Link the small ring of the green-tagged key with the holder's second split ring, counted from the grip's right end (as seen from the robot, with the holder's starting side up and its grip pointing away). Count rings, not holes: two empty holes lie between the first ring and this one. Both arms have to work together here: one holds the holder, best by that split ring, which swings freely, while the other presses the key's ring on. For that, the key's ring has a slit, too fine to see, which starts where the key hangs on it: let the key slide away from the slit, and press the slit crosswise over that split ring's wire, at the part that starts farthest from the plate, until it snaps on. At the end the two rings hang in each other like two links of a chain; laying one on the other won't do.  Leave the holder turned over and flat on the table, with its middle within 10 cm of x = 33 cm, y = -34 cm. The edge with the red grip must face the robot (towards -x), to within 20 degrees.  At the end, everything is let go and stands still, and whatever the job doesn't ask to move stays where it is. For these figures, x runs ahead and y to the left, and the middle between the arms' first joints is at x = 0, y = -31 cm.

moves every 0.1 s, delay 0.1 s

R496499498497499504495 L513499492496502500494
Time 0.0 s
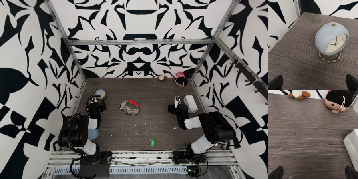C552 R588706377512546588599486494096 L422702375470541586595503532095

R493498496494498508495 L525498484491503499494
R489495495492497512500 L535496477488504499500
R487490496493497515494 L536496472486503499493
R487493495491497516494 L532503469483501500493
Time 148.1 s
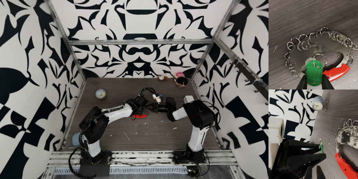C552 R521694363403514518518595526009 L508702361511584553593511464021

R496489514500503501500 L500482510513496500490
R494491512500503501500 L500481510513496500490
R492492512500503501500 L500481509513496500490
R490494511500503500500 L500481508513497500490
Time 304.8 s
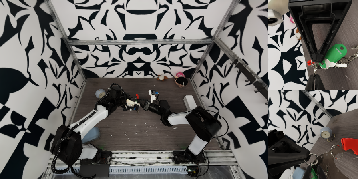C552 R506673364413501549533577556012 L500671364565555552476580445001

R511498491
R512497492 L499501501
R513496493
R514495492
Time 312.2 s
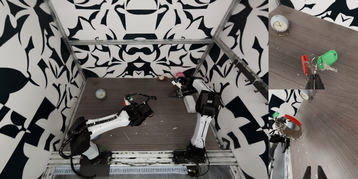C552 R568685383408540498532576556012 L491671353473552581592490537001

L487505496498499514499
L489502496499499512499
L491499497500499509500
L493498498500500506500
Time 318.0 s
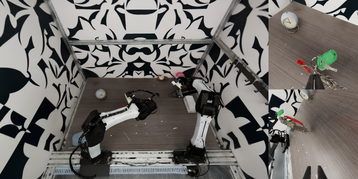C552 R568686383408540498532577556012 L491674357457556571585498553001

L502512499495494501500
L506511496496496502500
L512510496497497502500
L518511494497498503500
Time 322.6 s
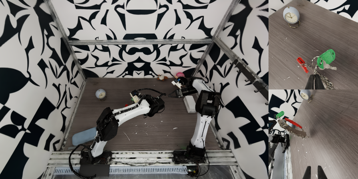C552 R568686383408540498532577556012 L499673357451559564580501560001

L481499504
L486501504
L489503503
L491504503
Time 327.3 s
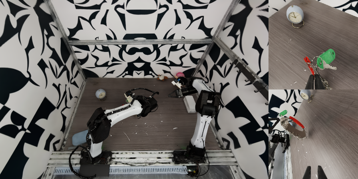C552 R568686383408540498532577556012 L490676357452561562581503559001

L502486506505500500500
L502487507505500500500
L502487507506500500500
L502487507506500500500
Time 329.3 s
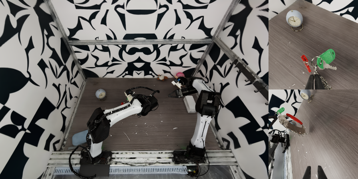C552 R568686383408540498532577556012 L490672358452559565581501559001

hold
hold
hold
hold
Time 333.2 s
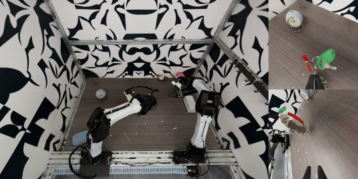C552 R568686383408540498532577556012 L488674361451559564581502559001

L488494520503504500500
L489490521504505499500
L490490521504505499500
L491490521505505498500
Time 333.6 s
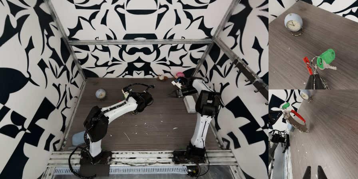C552 R568686383408540498532577556012 L483676366451559564582505558001

L493490520505505498500
L494490518505504498500
L498489515504504497500
L500488512504503497500
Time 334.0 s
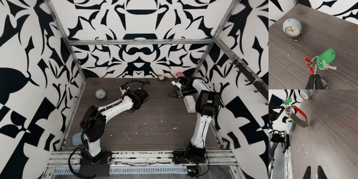C552 R568686383408540498532577556012 L479676372452557566583506555001

L502492506504503496500
L503496502504502496500
L503499500504502496500
L504500500503501496500
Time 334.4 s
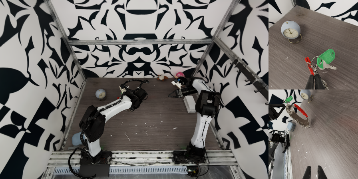C552 R568686383408540498532577556012 L479676374453557567584506554001

L503502497503501496500
L503503493502501497500
L503504489501501497500
L504504485500501497500
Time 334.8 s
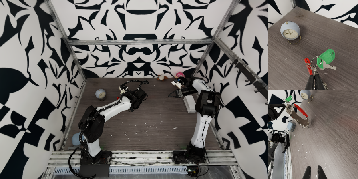C552 R568686383408540498532577556012 L478677374452555569584504555001

L506505483500501496500
L507505480499502497500
L507507478498502497500
L507508477498502497500
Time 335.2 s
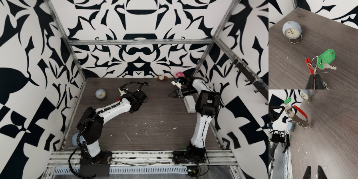C552 R568686383408540498532577556012 L478676371452554570584503555001

L508509475497501497500
L509511474497501497500
L510512473496501497500
L509513472496501497500
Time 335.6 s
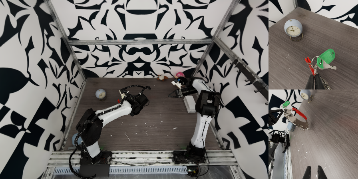C552 R568686383408540498532577556012 L480676366453552571584501555001

L511514473496502498500
L513516474495502498500
L515516477495503498500
L515516480495503498500
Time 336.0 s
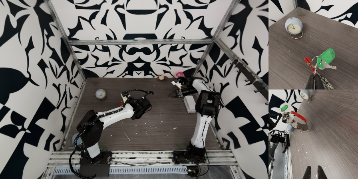C552 R568686383408540498532577556012 L483676361454551573584500554001

L514517483495502498500
L511516487494501499500
L510517488494501499500
L512517489494502499500
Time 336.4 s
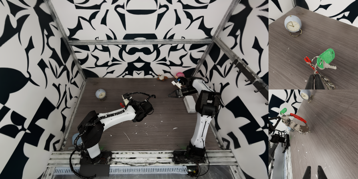C552 R568686383408540498532577556012 L485677358455551573585499553001

L514517487494502499500
L515517487494503499500
L514517488494502498500
L511517490494502498500
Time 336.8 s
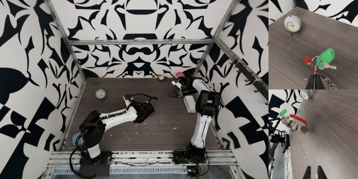C552 R568686383408540498532577556012 L487677356455550574585500552001

L510517492494501498500
L509517493494501498500
L509517493493501498500
L509517492493502498500
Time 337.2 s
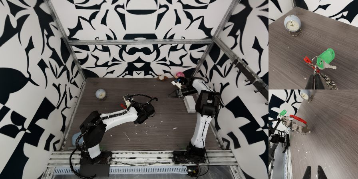C552 R568686383408540498532577556012 L487677356455549574585499552001

L508516493493502498500
L507516493493501498500
L507516493493501498500
L506515494494501498500
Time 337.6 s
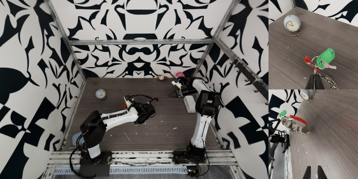C552 R568686383408540498532577556012 L488677355455549575586500552001

L506515494494501498500
L506515494494501498500
L506515494494501498500
L505515494493501498500
L505515495493501498500
L505515495493501498500
L504510495494501498500
L502505496494501497500
L501501497494501497500
L500496498494501497500
L500494498494501498500
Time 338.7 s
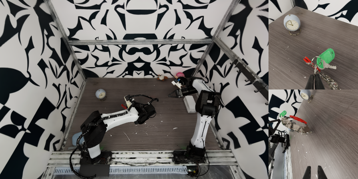C552 R568686383408540498532577556012 L488677355455550574586500551001

L500491498495501498500
L499488499497501498500
L498486501
L495486504
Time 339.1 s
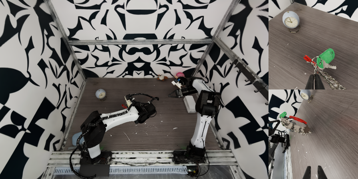C552 R568686383408540498532577556012 L489677354457554572586502550001

L494486506
L490486511501499499500
L488486515
L486486521502498497500
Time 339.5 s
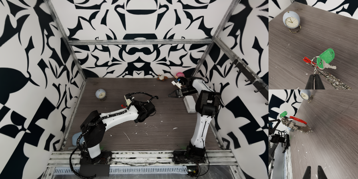C552 R568686383408540498532577556012 L488677356456555571586504550001

L485485523502499497500
L485485525503500497500
L484484526503500497500
L484484526504500497500
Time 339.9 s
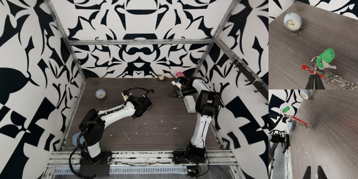C552 R568686383408540498532577556012 L483678362454557568585506552001

L483483526504500497500
L484482524505500498500
L486481522505500498500
L489481517506500498500
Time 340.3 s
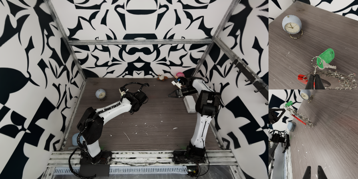C552 R568686383408540498532577556012 L478678369454559566584506553001

L492481514506500498500
L494484510507500498500
L495488507507500498500
L495492505507500498500
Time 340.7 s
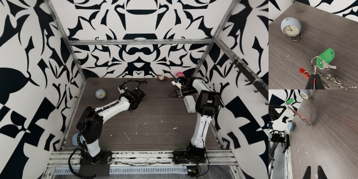C552 R568686383408540498532577556012 L477679372455559566585506553001

L495494504506499498500
L496493504506499498500
L497491505507499498500
L496491505507499498500
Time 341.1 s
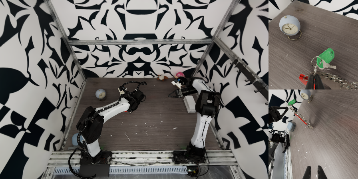C552 R568686383408540498532577556012 L477681372455560567585506552001

L496493505506499498500
L496493505506499498500
L496492505506499498500
L496490505506499499500
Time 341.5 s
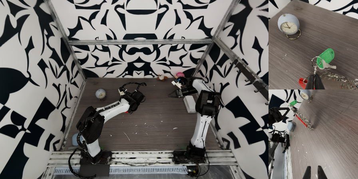C552 R568686383408540498532577556012 L477683372456559567585505552001

L496488505506498499500
L496487505506498499500
L496487504506498499500
L496487504505498499500
L496488504505498499500
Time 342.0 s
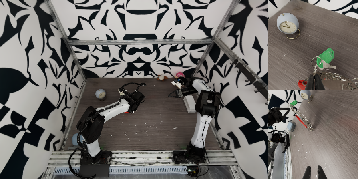C552 R568686383408540498532577556012 L477684372456559567585504552001

L495488504505498500500
L496489503505499500500
L497490502504499500500
L497493501
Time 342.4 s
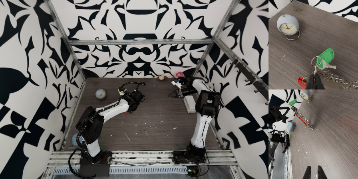C552 R568686383408540498532577556012 L476682373456558569585502553001

L498497500
hold
hold
hold
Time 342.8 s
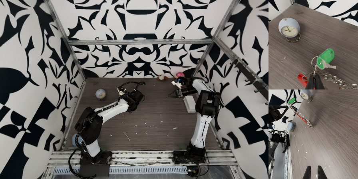C552 R568686383408540498532577556012 L476681373455556570585501553001

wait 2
L502501493
L504501487
L505501481
L506500477
L508501475
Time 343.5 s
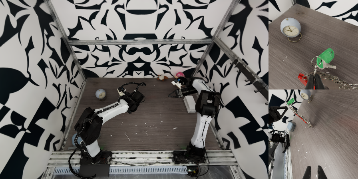C552 R568686383408540498532577556012 L476680371455556570584501554001

L507503474
L506505474
L505506474
L507506474
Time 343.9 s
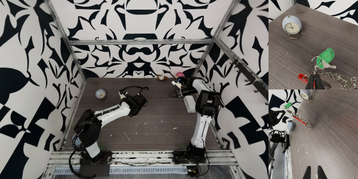C552 R568686383408540498532577556012 L479679366455555571585500553001

L507505474498501500500
L508505475
L508505476
L509505476497501500500
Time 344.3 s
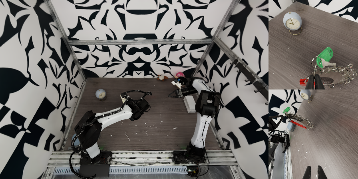C552 R568686383408540498532577556012 L482680359457555571585500552001

L510506477497501501500
L511506478497501501500
L513506480498501501500
L516507483498501501500
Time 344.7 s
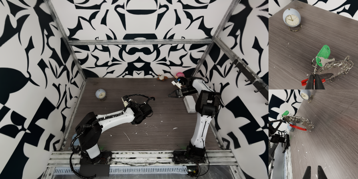C552 R568686383408540498532577556012 L485680354459555573587499550001

L518508486498502502500
L519509487498502503500
L519510487498502503500
L519511487498502503500
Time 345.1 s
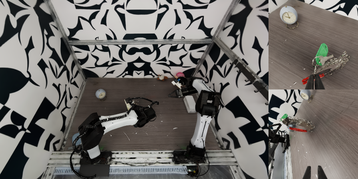C552 R568686383408540498532577556012 L491680350461555574588497548001

L519511488498502503500
L519511490497502504500
L520512492497502504500
L519512493497502504500
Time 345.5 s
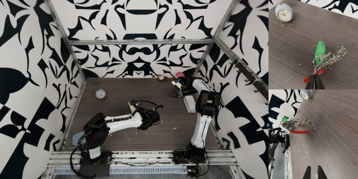C552 R568686383408540498532577556012 L497681348463554576589497545001

L516512493497502504500
L513512493497502504500
L508510493497501504500
L508510494497501503500
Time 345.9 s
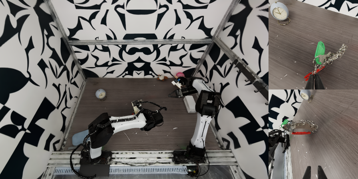C552 R568686383408540498532577556012 L502682348465554577590497543001

L509510494497501503500
L510511494497501504500
L512512493497502504500
L510512493497502504500
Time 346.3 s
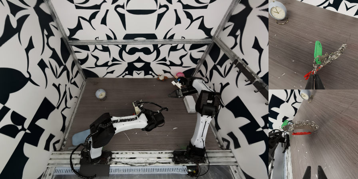C552 R568686383408540498532577556012 L504683347466554577590497543001

L506510494497501504500
L504509495497500503500
L503508495497500503500
L502509495497500504500
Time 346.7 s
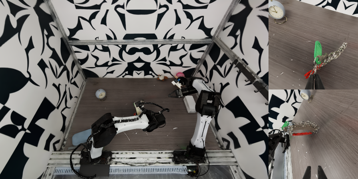C552 R568686383408540498532577556012 L505683347466554577591497542001

L502509495497500504500
L501508495497500503500
L500506496497500502500
L499503497
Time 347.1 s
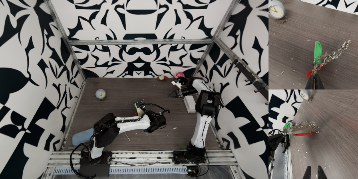C552 R568686383408540498532577556012 L506685346465553577591500542001

L500502498
L500502498
L500502499
hold
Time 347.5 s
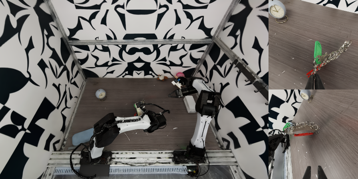C552 R568686383408540498532577556012 L506685346464554576591501542001

hold
hold
hold
hold
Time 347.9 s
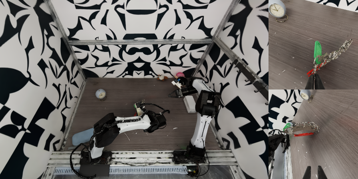C552 R568686383408540498532577556012 L506686346464555576591501542001

hold
L503497501
L505494501500501500500
L507491501500502500500
L506490501
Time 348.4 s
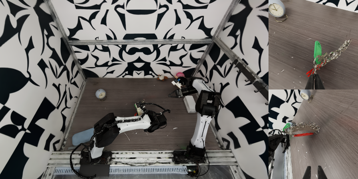C552 R568686383408540498532577556012 L507685346465555576591500542001

L506490500500503502500
L506490500500503503500
L507491500500503503500
L508492501500503503500
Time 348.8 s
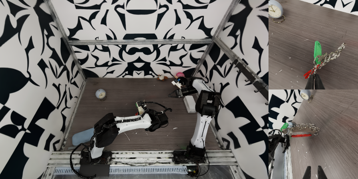C552 R568686383408540498532577556012 L509682346467555577591498541001

L510494502500503503500
L512495502500503503500
L514497502500502503500
L516498502500502503500
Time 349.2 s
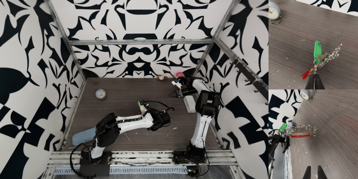C552 R568686383408540498532577556012 L512680347468555577592498539001

L516499502500502503500
L515500502500502503500
L514500502500502503500
L514500502500502503500
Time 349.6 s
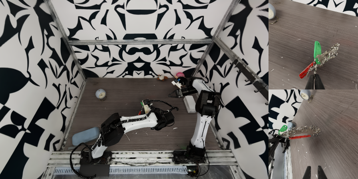C552 R568686383408540498532577556012 L519680348469555578593499538001

L514501503500502503500
L514501504500502503500
L512502507500502503500
L511502509500502503500
